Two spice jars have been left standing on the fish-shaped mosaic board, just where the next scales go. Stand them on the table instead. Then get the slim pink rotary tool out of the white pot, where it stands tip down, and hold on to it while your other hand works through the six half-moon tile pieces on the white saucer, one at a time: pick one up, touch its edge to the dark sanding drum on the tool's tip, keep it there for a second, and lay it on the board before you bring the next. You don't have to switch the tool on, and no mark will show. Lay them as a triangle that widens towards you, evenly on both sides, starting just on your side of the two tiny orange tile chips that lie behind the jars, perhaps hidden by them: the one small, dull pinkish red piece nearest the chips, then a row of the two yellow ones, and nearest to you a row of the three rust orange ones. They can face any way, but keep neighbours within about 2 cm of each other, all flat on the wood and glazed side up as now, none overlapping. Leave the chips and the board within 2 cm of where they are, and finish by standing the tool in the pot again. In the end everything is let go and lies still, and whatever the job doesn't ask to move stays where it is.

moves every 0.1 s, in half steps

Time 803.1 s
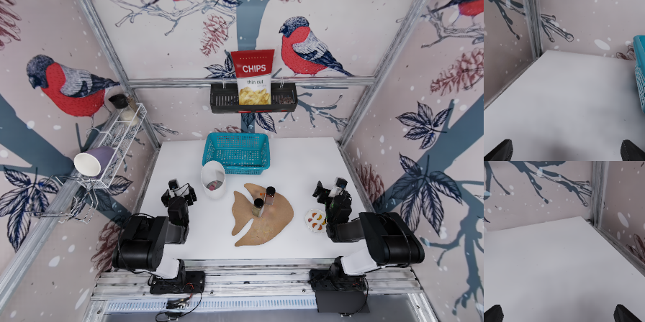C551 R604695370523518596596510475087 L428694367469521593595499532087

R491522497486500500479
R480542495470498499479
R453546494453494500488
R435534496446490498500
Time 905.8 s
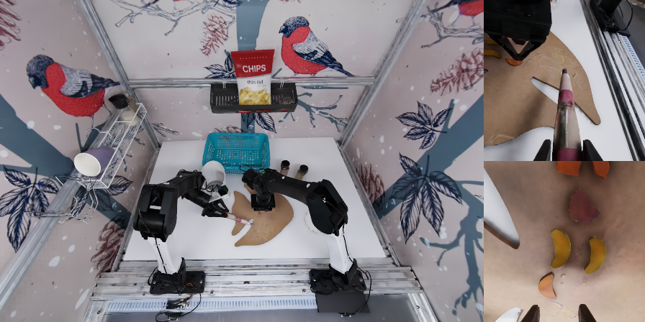C551 R528717346503600497600497497029 L486699337581552472490465407024

R633470500504554504500
R643472506507562504500
R646474506509566505500
R646476506511566505500
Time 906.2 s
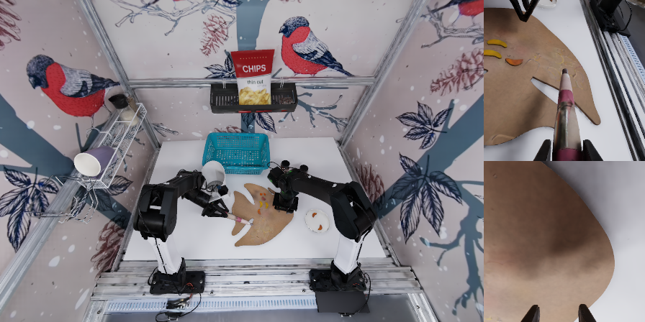C551 R553715344503600495594496466029 L486699337581552472490465407024

R647480505511566505494
R649482503510566504494
R634490504509560503500
R622496503509552503500
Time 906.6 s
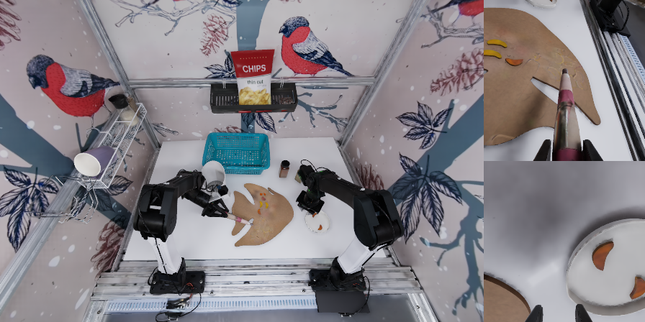C551 R577715344501600496577496436024 L486699337581552472490465407024

R586508502509538503500
R561514503509528503500
R528512508510514501500
R512508511510508501500
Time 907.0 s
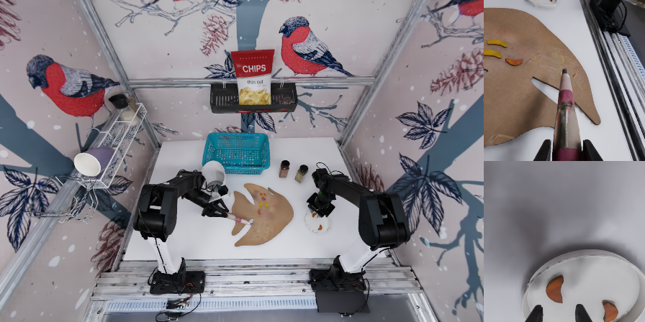C551 R587719343501600496567497426024 L486699337581552472490465407024

R505502513509504503500
R504496510507504501500
R504494507504504501500
R503494503
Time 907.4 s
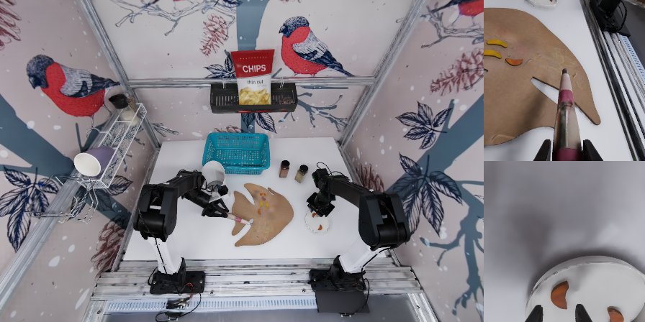C551 R587719344501600498567498426024 L486699337581552472490465407024

R504494501
R504494501
R504494501
R501494501
R499494501
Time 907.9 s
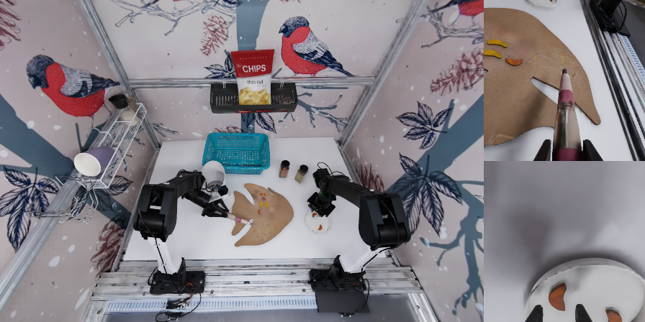C551 R588719344501600498566498425024 L486699337581552472490465407024

R499496501
R499496501
R499496501
hold
hold
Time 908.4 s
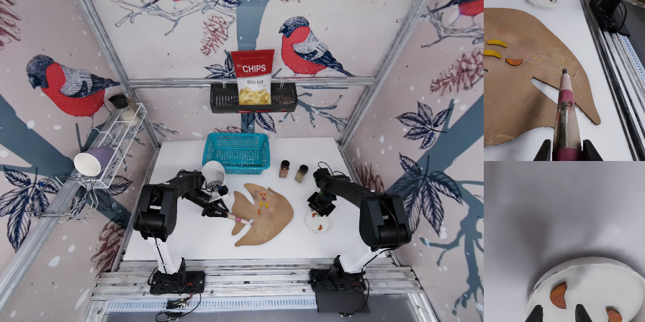C551 R588719344501600499566499425024 L486699337581552472490465407024

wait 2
R499508499
R499516499
R499520499
R497520500
R497518503
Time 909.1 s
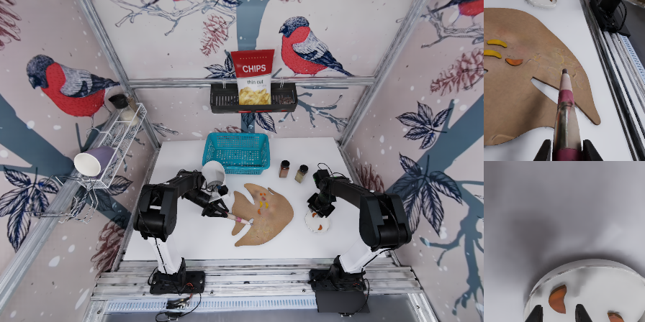C551 R588720344500600500565500424024 L486699337581552472490465407024

R499518501
R497520500
R499520499
R497522497
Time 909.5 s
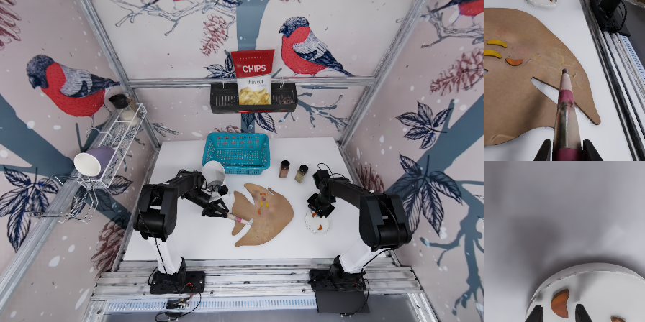C551 R587721345500600502565501424024 L486699337581552472490465407024

R498522496
R498522496
R498520496494498500500
R498518496494498500500
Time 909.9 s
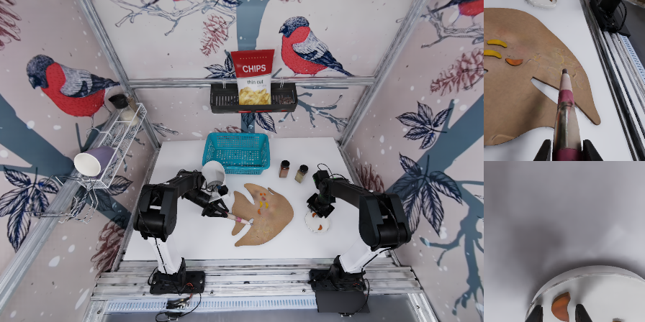C551 R587722345500600502565501424024 L486699337581552472490465407024

R498516496494498500500
R500516494494498500500
R500514494
R500508497
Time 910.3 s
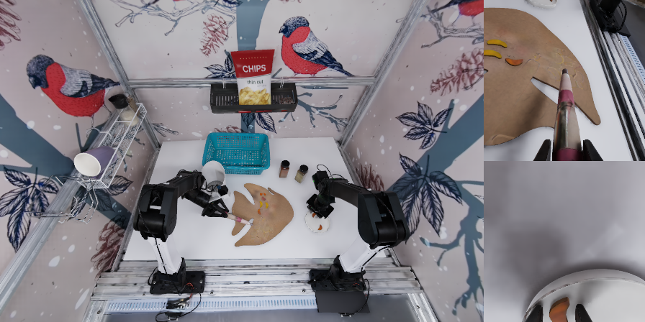C551 R587723344500600500565500424024 L486699337581552472490465407024

R499504499
R499504499
R499504499
R499504499
R499504499
R499504499499498499475
R499504499499498499475
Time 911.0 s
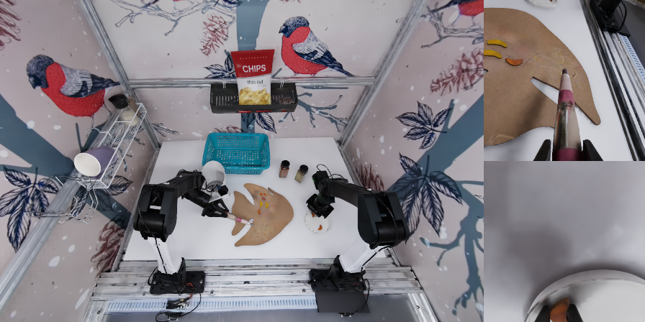C551 R587723345500600501565501424013 L486699337581552472490465407024

R501504496499498499488
R501504496499498499488
R501504496499498499488
R501504496
R501504496
R501486496
R501470496
R498462496
R497456497
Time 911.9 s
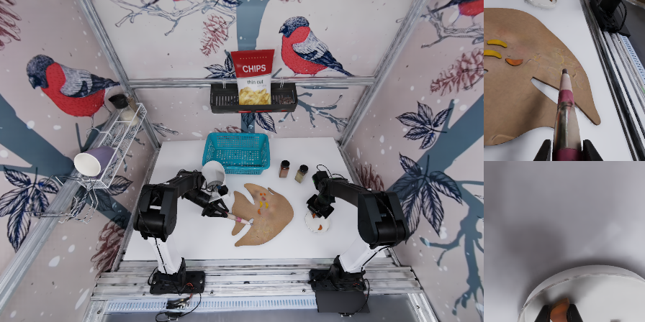C551 R587723343500600498566498425013 L486699337581552472490465407024

R477446498503492500490
R457438495506486500490
R418434482506476500490
R389434474508468500490
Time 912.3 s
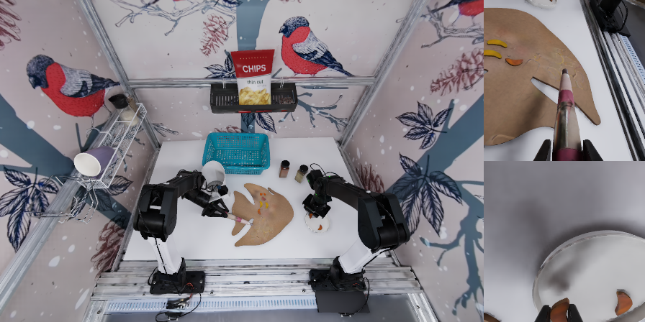C551 R579718341500600497574498433013 L486699337581552472490465407024

R366442464506464500490
R359450460506464500490
R355452461506466500490
R353456460506466500490
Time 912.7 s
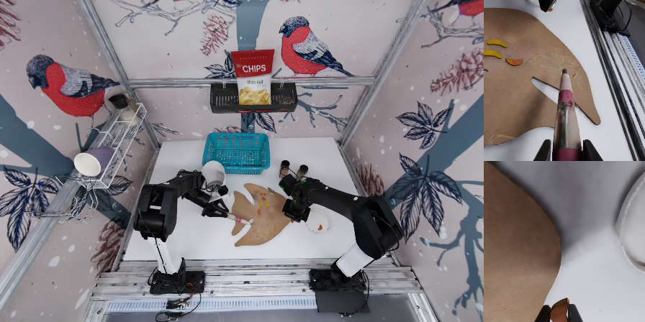C551 R555713333500600499589499455013 L486699337581552472490465407024

R355462458503466500490
R357468455501466499490
R357466455501466499490
R356464454503466500490
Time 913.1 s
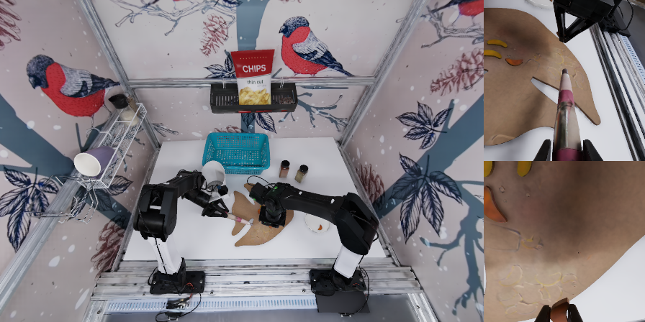C551 R529710326500600499598500478013 L486699337581552472490465407024

R370470459503468500490
R387480465501470499490
R424492478500480497490
R452502487501486496490
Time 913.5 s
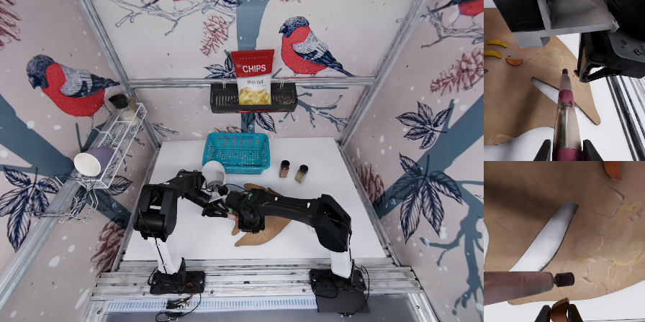C551 R511711321500600499600500494013 L486699337581552472490465407024

R483502495500492497490
R494498500
R494490503
R494488503
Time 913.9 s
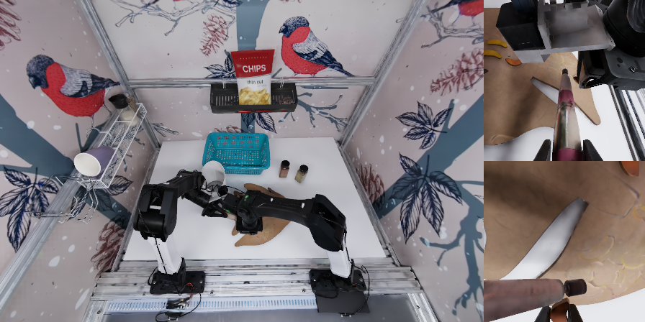C551 R510713320502600498600498496013 L486699337581552472490465407024

R494488503
R494486503
R494486503
R494486503
R494486503
R496488502
R499490501
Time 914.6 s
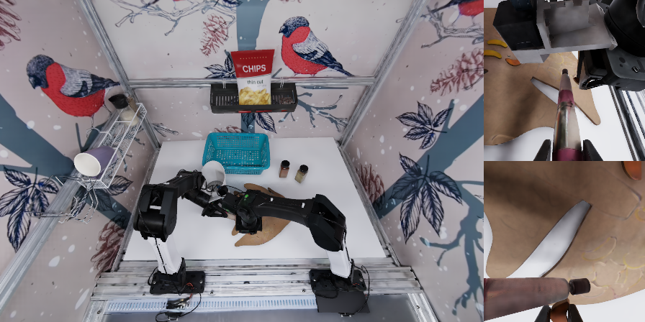C551 R509712321501600499600499497013 L486699337581552472490465407024

R500492500
R501494499
R500494500
R500496500
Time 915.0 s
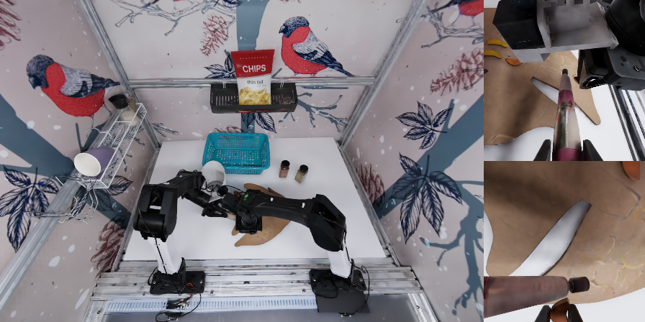C551 R509712321501600499600499497013 L486699337581552472490465407024

R500496500
hold
R500496500
R499496501
R499496501
R499496501
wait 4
R503498506
R506498508
R509498514
R510498518
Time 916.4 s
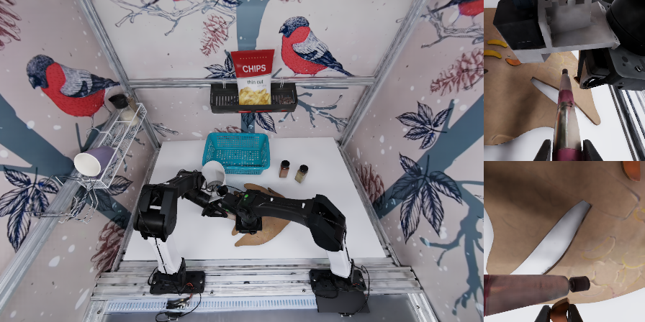C551 R509712321501600499600499498013 L486699337581552472490465407024

R512498520
R513498524
R512498520
R509498514
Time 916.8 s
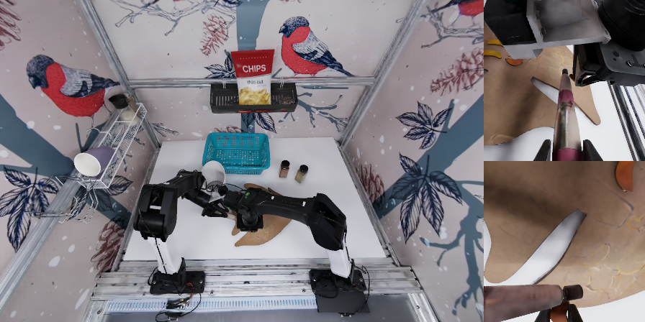C551 R510712323501600499600499498013 L486699337581552472490465407024

R506498508
R506498508
R506498508
R504498507
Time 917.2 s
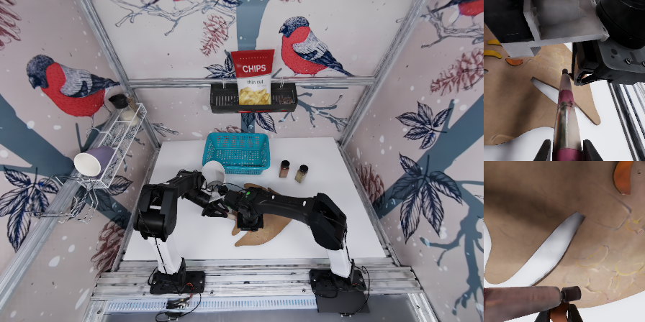C551 R511712323501600499600499498013 L487699337581551472490466407024

R503500506
hold
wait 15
R506500494
R510500490
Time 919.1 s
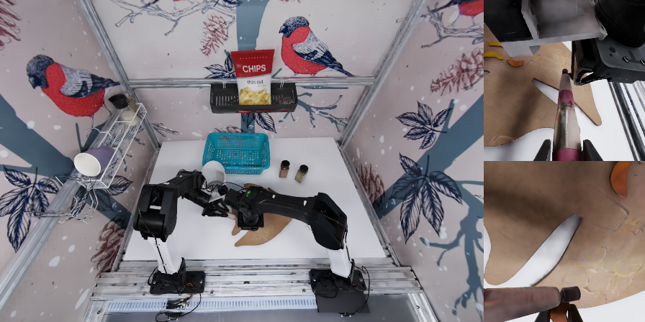C551 R511711323501600499600499498013 L487699337581551473490466406024

R532500486
R552500483
R564502511501498499490
R560502541 L502502504
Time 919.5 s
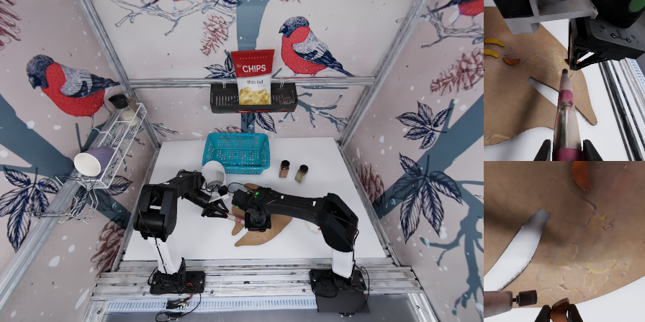C551 R519711324501600499600499496013 L486698336581551471490463407024

R546506577501494501490 L502502507
R539512592500490500490 L502502507
R528516593499486499490 L502502507
R518524592497484497490 L502502507
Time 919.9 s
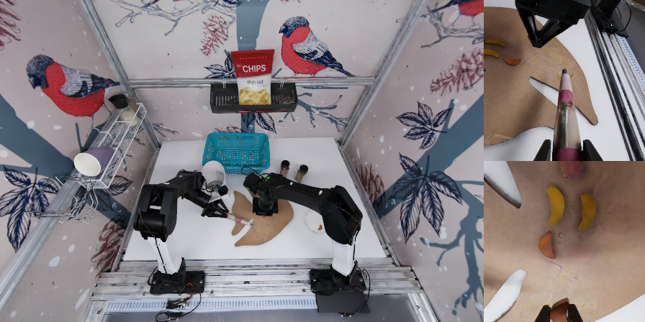C551 R526710341498600503600502495013 L486699336581551472490464407024

R513544559494484494490 L502502504
R509556534491486495490
R502554507493488496490
R491548497494490497490
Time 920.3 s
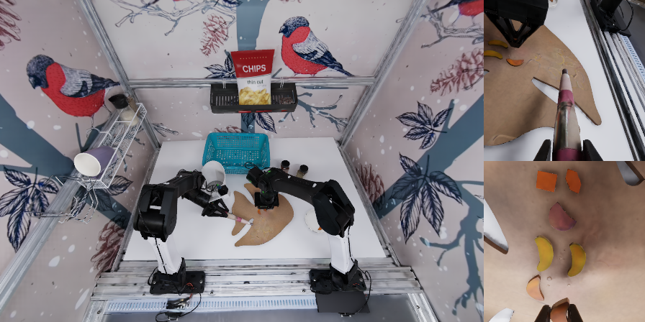C551 R529715349500600502600500499013 L487699337581552473490466406024

R491536492496492499490
R495532487494494497490
R498532484491496497490
R500530483490496496490
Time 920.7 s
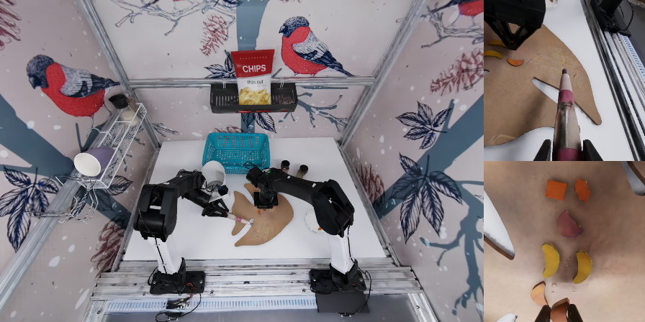C551 R528716350499600504600501500013 L487699337581552473490466406024

R500528483490496496490
R500526483490498496490
R498516484494498497490
R497506489
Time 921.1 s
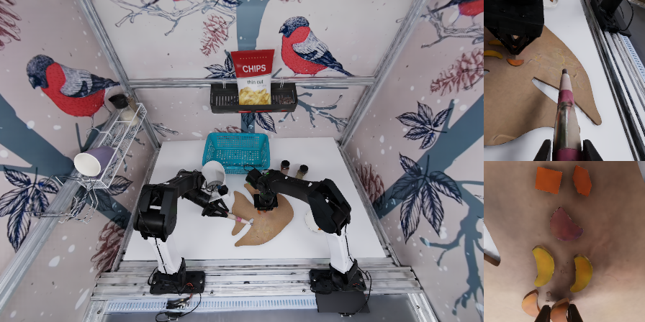C551 R529720348501600500600499501013 L487699337581552473490466407024

R497500494
R496498496
R494498497
R496498499
